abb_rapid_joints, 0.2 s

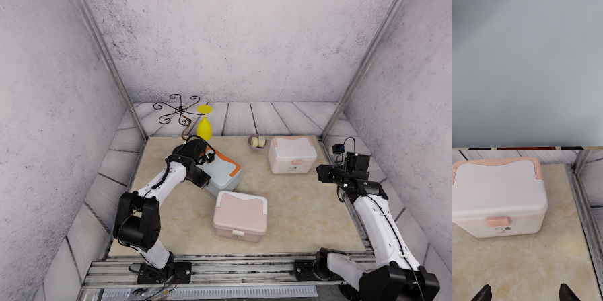R joints -11 62 57 -36 -5 -4, 329 -352 245, 75 -5 -65, -7 -100 0, 58. L joints -17 95 72 -47 9 21, 353 174 133, 28 -24 -93, -64 -77 0, 56. Camera -121 75 900, 65 -2 -76, -2 -100 1
T_ROB_R: MoveAbsJ [-10.5,62.4,56.9,-35.6,-4.9,-4.2], vmax, fine, tool0;
T_ROB_R: g_MoveTo 58.0;
T_ROB_L: MoveAbsJ [-16.6,94.7,72.2,-47.4,8.9,21.2], vmax, fine, tool0;
T_ROB_L: g_MoveTo 55.8;

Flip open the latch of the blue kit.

T_ROB_R: g_MoveTo 58.9;
T_ROB_L: MoveAbsJ [-16.5,93.4,73.7,-51.6,9.1,21.9], vmax, fine, tool0;
